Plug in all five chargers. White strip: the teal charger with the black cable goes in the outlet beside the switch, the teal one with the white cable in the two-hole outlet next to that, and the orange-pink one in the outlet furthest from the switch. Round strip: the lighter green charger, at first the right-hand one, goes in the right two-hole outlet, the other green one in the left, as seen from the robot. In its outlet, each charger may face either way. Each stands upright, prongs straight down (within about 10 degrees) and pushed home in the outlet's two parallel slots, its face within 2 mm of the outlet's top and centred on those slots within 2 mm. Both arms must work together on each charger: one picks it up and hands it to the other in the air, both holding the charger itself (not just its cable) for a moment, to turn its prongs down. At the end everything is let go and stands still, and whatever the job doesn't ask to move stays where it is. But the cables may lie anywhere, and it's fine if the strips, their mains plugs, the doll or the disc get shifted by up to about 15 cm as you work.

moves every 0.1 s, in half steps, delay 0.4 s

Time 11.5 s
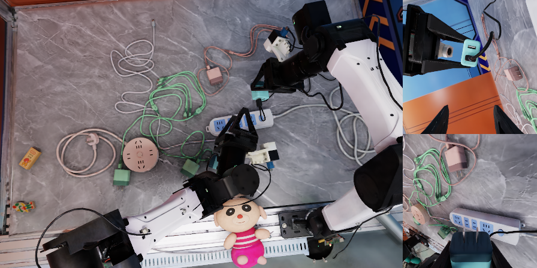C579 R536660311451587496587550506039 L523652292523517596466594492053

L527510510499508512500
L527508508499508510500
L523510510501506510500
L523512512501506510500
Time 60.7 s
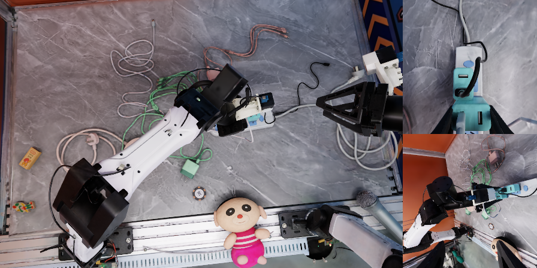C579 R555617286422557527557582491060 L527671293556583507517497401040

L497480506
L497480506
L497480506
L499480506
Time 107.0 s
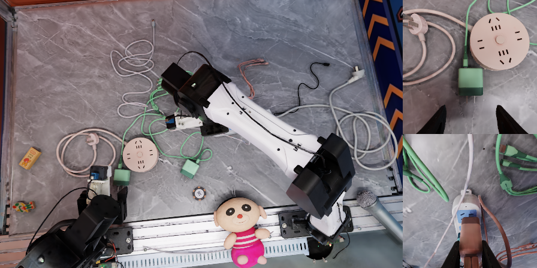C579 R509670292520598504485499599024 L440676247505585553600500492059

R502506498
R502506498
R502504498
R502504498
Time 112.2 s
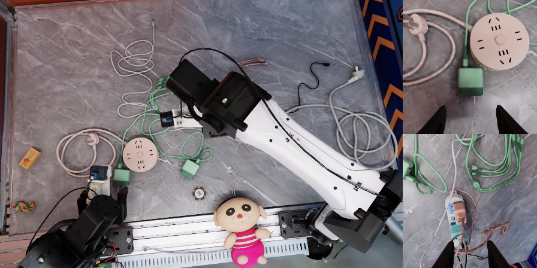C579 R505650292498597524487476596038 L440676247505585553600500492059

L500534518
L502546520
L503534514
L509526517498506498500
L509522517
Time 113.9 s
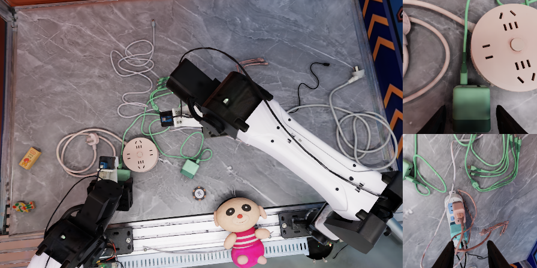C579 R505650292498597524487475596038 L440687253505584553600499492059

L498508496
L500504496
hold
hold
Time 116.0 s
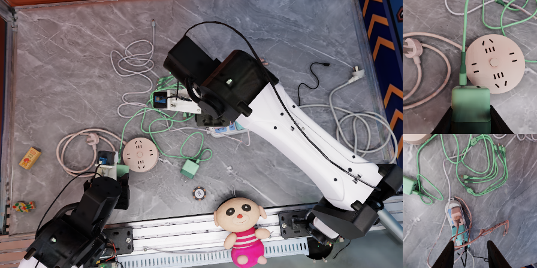C579 R501643296491598519503481598038 L443675256504583556599504487039

R470514495458540524500 L523426584548518530490
R462512501458540526500 L527426587548520530490
R460514503457540528500 L531424587548520530490
R460516499455540528500 L533426589548520530490
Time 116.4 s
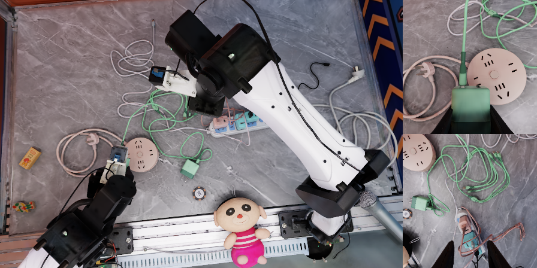C579 R498640298481598508523496597038 L444671262494577564594525479039

R458514500456538526500 L535428589548520530490
R451514506456538526500 L533432587548522528490
R449514510454538526500 L531436585548522528490
R451516508450538524500 L529440585548520530490
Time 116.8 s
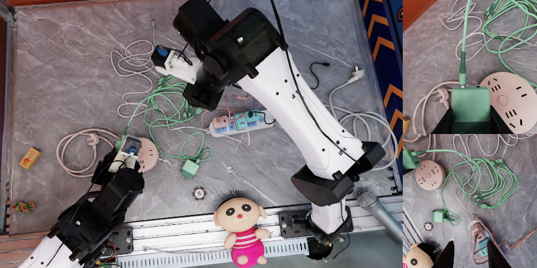C579 R495638298468595498541515590038 L447666272489564576585545474039

R453516510450538522500 L529438585548520530490
R453518506448538520500 L531434585550520528490
R456520502446538517500 L531428585550522524490
R453522504446538515500 L527432563543516514490
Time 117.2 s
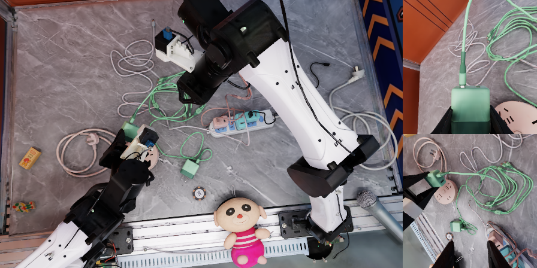C579 R489636300454588489554537575038 L452662284490547588570566472039

R451524510448538516500 L521436538534512503490
R451528512451538514533 L516440519526508496490
R453530512451538514533 L511454513519506494490
R455538510452540516517 L507466509513504493490
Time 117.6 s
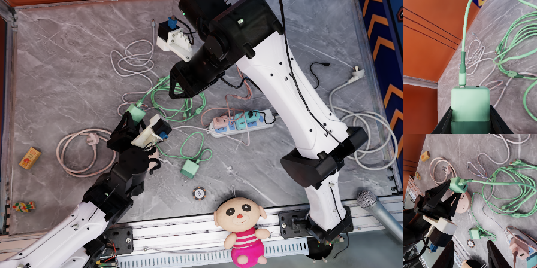C579 R484636300444581482563556554038 L455661295491533594554581477039

R455534510456542520500 L505472506511504493490
R465510509472530520500 L504476504509502493490
R461482515484528527500 L502480504506502495490
R463474515488526527500 L502486502
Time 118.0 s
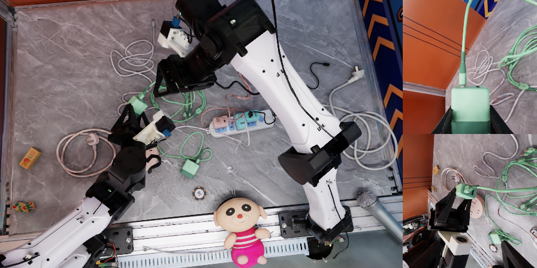C579 R479639301438575477568566532071 L456657297494526596553583481039

R469488507482526525500 L500492500
R473490508486518519500
R473496508488516519500
R473496506488516519500
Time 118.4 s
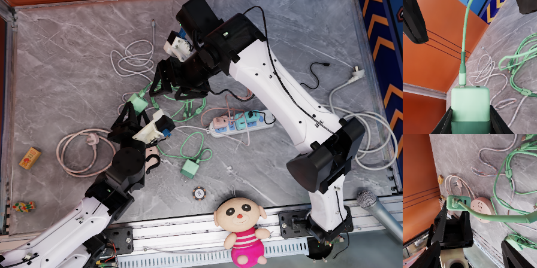C579 R476645301431569476569572508071 L457654298495523597554582483039

R476502500484518519500
R476496502486518519500
R480490504492512517500
R482484504497506516500
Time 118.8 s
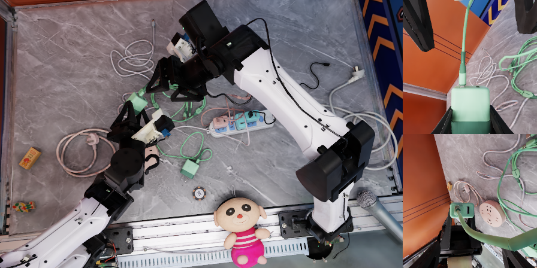C579 R474646302425563480565576494071 L457653298496522597555582484039

R484482501501502514500
R488486497499498510500
R491490493499498508500
R493492493499496508500
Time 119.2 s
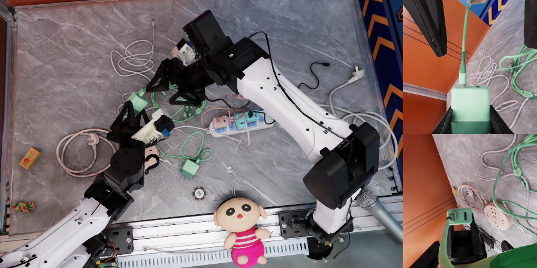C579 R473647303421559483561577484071 L457653298496522597555582484039

R492494495499496506500
R495496494
R498500496
hold
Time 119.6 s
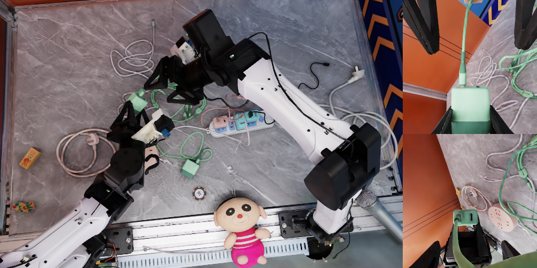C579 R471646303419556484558579483071 L457653298496522597555582484039

hold
hold
hold
hold
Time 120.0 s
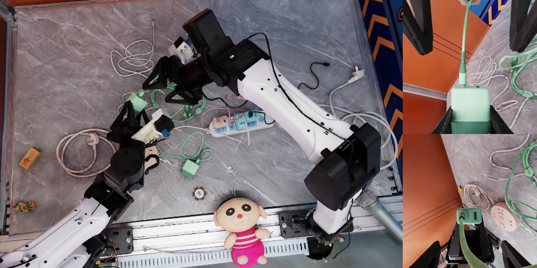C579 R471645303418555483557581484071 L457653298496522597555582484039

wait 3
R486510503504500500500
R473518508
R461526505
R459534509
R465540513500506498500
R468544517498506496500
R474542520498508496500
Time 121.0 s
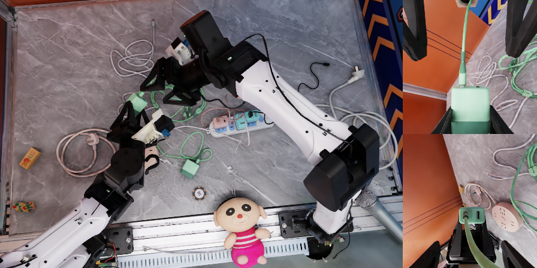C579 R468645301417554483556582486071 L457654298496523597555582483040

R476542518498506496500
R477540516498506496500
R477540514498506496500
R477540514498506496500
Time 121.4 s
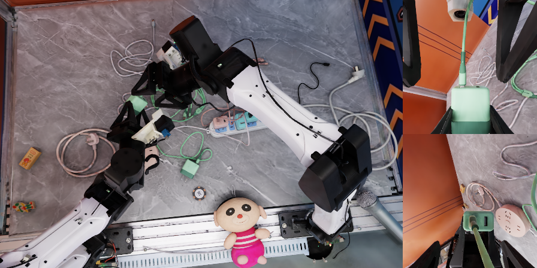C579 R464647300417553483555582487071 L457654298496523597555582483040

R479540516498506496500
R485538517497506494500
R488536517497506494500
R492532517497506494500
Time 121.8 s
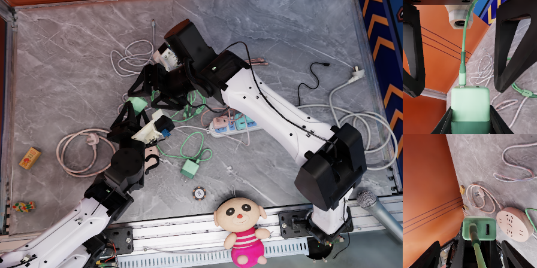C579 R462648300417553483555583488071 L457654298496523597555582483040

R492528517496506496500
R492528517496506496500
R493528515496506496500
R495526514498504496500
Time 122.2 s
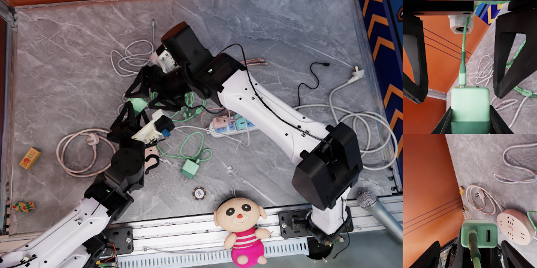C579 R460649300417553483555582488071 L457654298496523597555582483040

R497516510
R497506506
L500496502
L500496502
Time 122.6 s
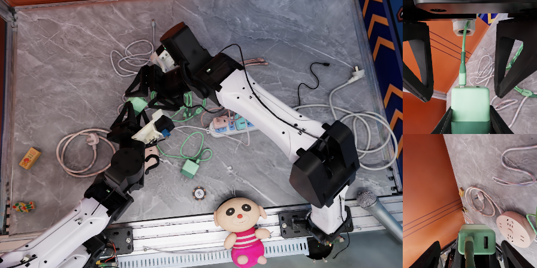C579 R460651301417554484556582486071 L457654298496523597555582483040

L502496502
L502496502
L502496502
L502496502
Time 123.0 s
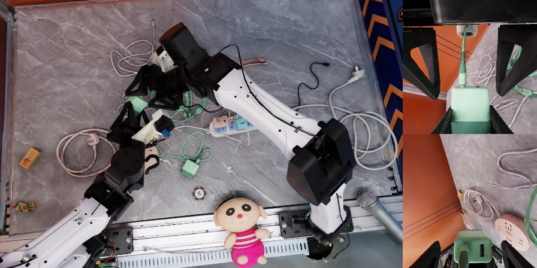C579 R459653302418555485556581486071 L457654298496523597555582483040

L502496502
L502496502
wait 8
R502500498500500500460
R500500498500500500460
R502500498500500500460
R500498498500500500462
R500498498500500500462
R500498498500500500462
hold
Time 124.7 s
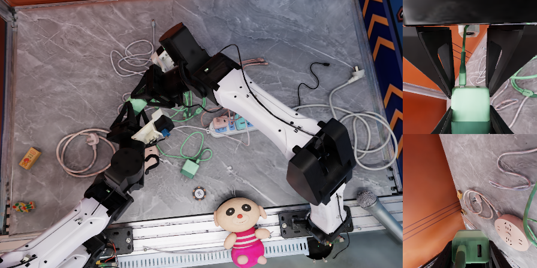C579 R459653302418555485557581485039 L456654298495523597555582484040

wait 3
L500500500500500500521
L500498500500500500521
L500500500500500500519
L496512496
L493522491494500505500
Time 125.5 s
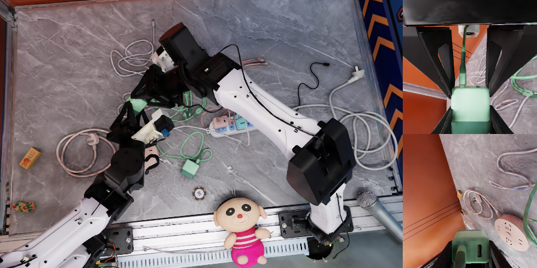C579 R459653302418555485557581485039 L456654298495523597555582484040

L495522492494500505500
L479514468494500505500
L463504445494500505500
L453494434496500506500
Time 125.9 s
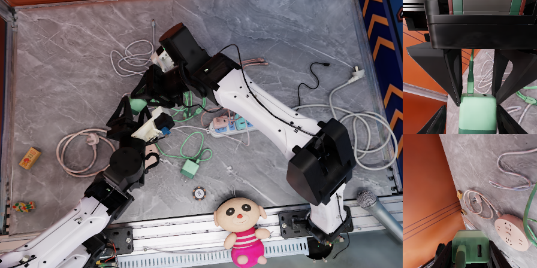C579 R459653302418555485557581485039 L457651299496520598557581486059

R498500496508492501490 L443484443
R502510502518488496490 L428484454496496506500
R507514511525486494490 L421480461497494506500
R507522511527484490490 L406480468497490508500
R500520502529480494490 L417506467489498513500
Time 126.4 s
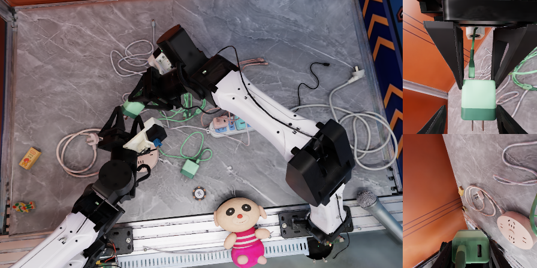C579 R457652298417552480555582487039 L452650290499521598557581483059

R494516497528478496490 L428524468483504515500
R492512495528476498490 L434528470481510514500
R487510493530472499490 L438528473481512512500
R485510491530472499490 L444524475481514510500
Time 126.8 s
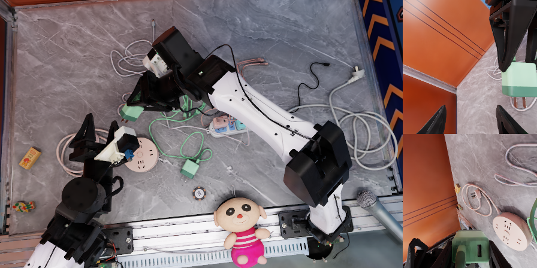C579 R457653298420557481558582500039 L438640285493514599561579493059

R487512487530472499490 L452518480481518508500
R489512487528472498490 L455506482485522507500
R489512489528472498490 L459488484492522505500
R487512491528472498490 L461478485496524506500
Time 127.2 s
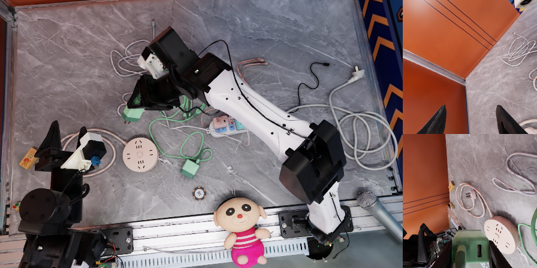C579 R457654297422560480558580515039 L423638281487515598559580496059

R489512489528472498490 L463476489498526504500
R489512487528472498490 L461480491498524504500
R489512487528472498490 L460478493498526504500
R489514487528472498490 L458470492502526504500
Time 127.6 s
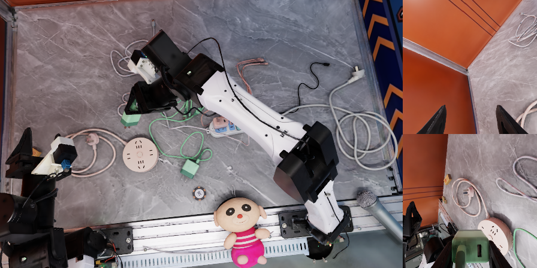C579 R455655295426563478555576533039 L409639278485520597559581492059

R489514489528472498490 L454466494503522506500
R489514487532470497490 L482472496503520506500
R487514485534466497490 L508478501505520508500
R487514483538462497490 L518482502503516508500
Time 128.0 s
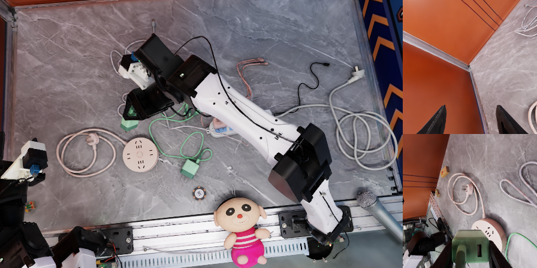C579 R454656292430567477550570551039 L395636275487523596560579489059

R488516481538460497490 L516484501503512508500
R490520481540460497490 L510486501501508506500
R490520481540460497490 L508490501501506506500
R490518481540460497490 L506492501
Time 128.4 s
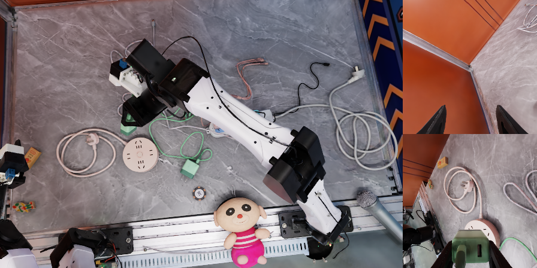C579 R452657290433571478543561566039 L391635275492523597560579486059

R487516483540460497490 L504498498
R487516483540460497490
R489516483540460497490
R491516483541460495490
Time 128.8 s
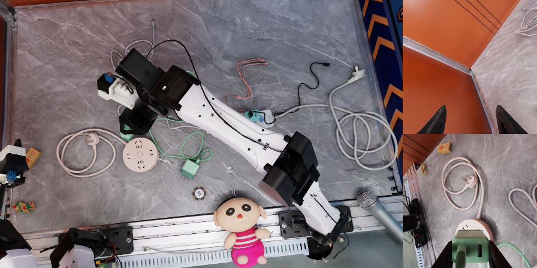C579 R451659286438576479529547584039 L392634275495522597557581485059

R491516483540462497490
R493514483542462498490
R493514483542460498490
R494504479534470499490
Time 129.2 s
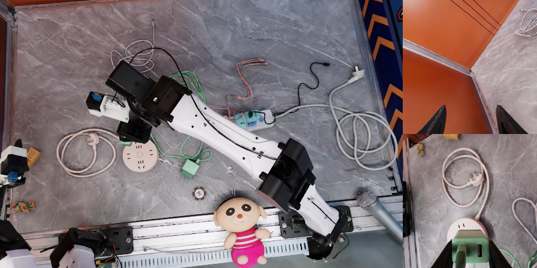C579 R449661282443580483512529595039 L393633275496522598556581484059

R492490481526478504490
R494484481518486506490
R493472485513492509490
R489464489511494511490
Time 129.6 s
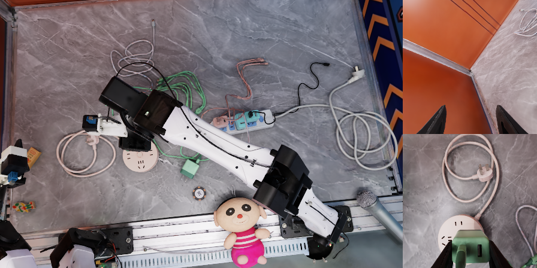C579 R448666278450586488492510599039 L393633275496522598556581484059

R489462489511494511490
R487464487511494511490
R491468485509496509490
R491468489507496509490
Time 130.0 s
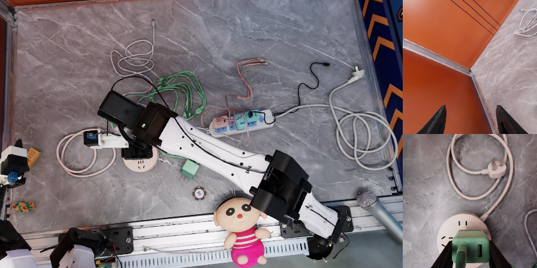C579 R449670274453587489487506599039 L393633275496522598556581484059

R490466497507498509490
R492464501505498510490
R494464503505498510490
R494464501505498508490
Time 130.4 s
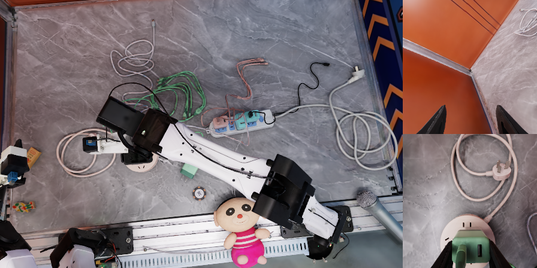C579 R448670272452587490485503599039 L393633275496522598556581484059

R494464501503498508490
R494466501503500508490
R494474501503500506490
R494486501
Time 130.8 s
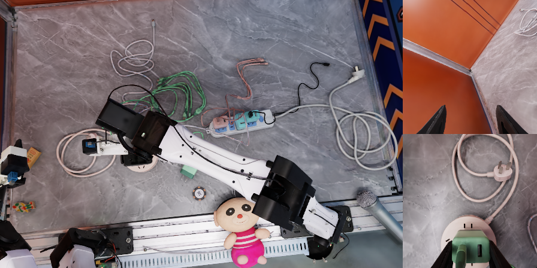C579 R448670272452587490485502599039 L393633275496522598556581484059

R496498500
hold
hold
hold
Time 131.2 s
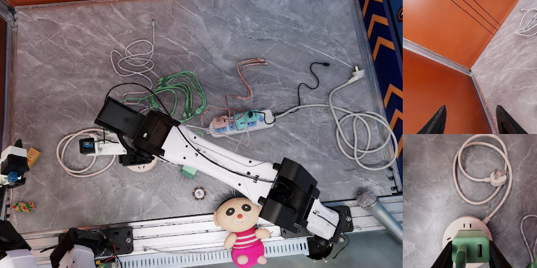C579 R448665272449586492484500599039 L393633275496522598556581484059

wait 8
R496508498
R492512495502500502490
R491516493502500504490
R491520489502502504490
R497522492
R497514494
R496506496502502504490
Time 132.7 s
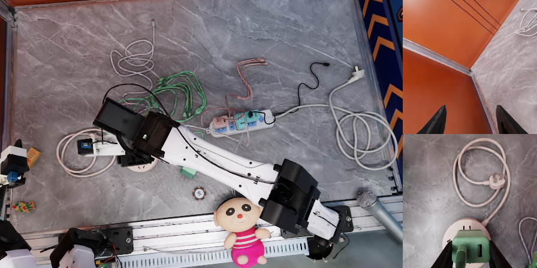C579 R446665272448585493484498599039 L392633275496522597556581484059

R500506498
R504506496
R504498498
R504498498
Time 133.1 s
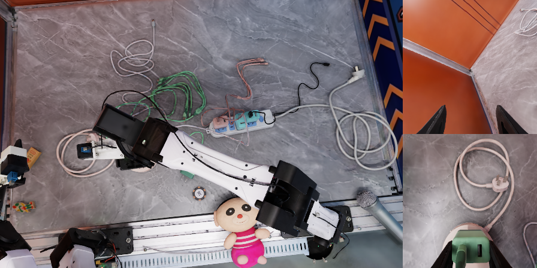C579 R445668270446584494484497599039 L392633275496522597556581484059

R506498497
R506496497
R504492498
R500490500
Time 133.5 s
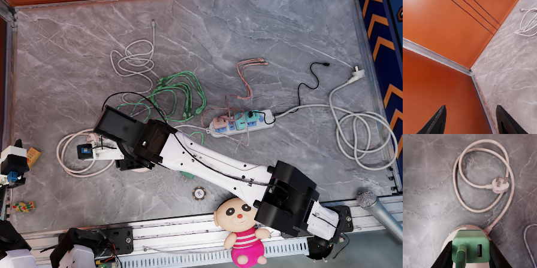C579 R444669270446584494484497599039 L392633275496522597556581484059

R500494500
hold
hold
hold
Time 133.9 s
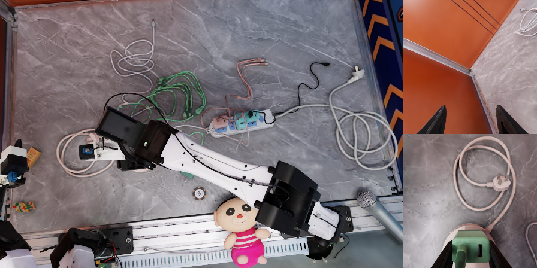C579 R445669270446584494485497599039 L392633275496522597556581484059

R502512500
R502520500498500496490
R502522500
R500518500
R500524500498500496490
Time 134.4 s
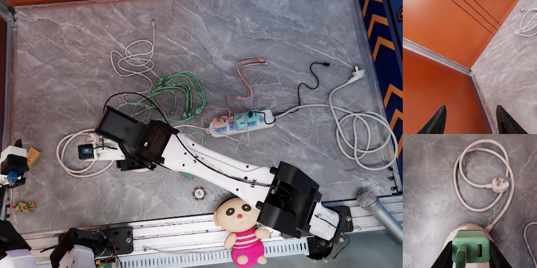C579 R445668270445584494485497599039 L392633275496522597556581484059

R500530500497500494490
R502536500497500492490
R502540500497500492490
R502540500497500492490
R502538500497500492490
R502538500497500492490
R502540500497500492490
R502534500497500494490
R500522500
R500510500
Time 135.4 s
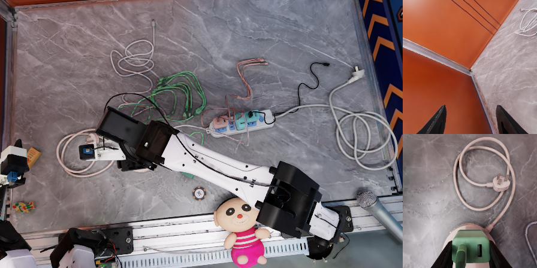C579 R445669270446584494485497599039 L392633275496522597556581484059

R502510500
R502510498
R502510498
R502510498
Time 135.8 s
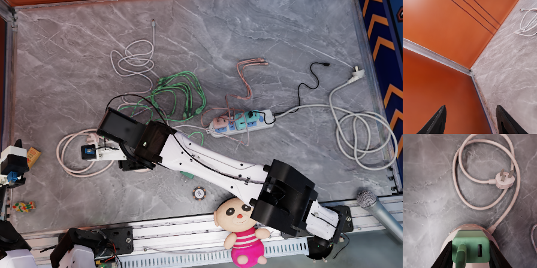C579 R445673270448585493485498599039 L392633275496522597556581484059

R502510498
R502510498
R502508498
R502508498
R502508498
R502508498
R514524495497500492490
R527540492495500484490
R537556489494502477490
R549572486492502471490
R558584485491502467490
R564592483491502465490
R568596480489502461490
R568590480489502463490
R572596480489502461490
R576600478489502459490
